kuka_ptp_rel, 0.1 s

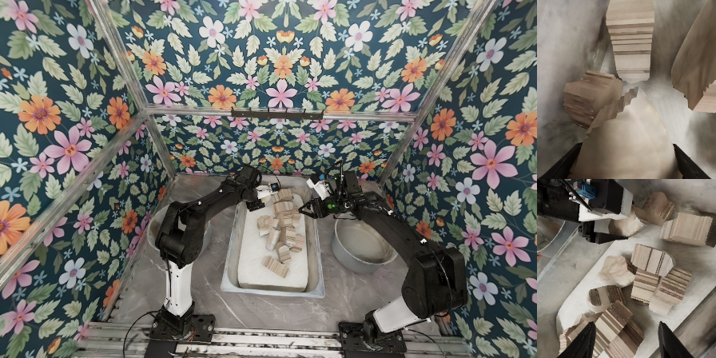R joints 16 90 74 -35 -37 -4, 356 -97 217, 28 72 -64, 63 -64 -44, 51. L joints -22 114 88 -27 6 50, 468 87 125, 49 -32 -81, -86 -31 -40, 70. Camera -118 34 865, 69 2 -72, 4 -100 1

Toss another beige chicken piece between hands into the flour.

R: GRIP(52.1)
L: PTP_REL {A1 0.05, A2 -0.03, A3 0.03, A4 -0.02, A5 0.13, A6 0.09}
L: GRIP(68.7)
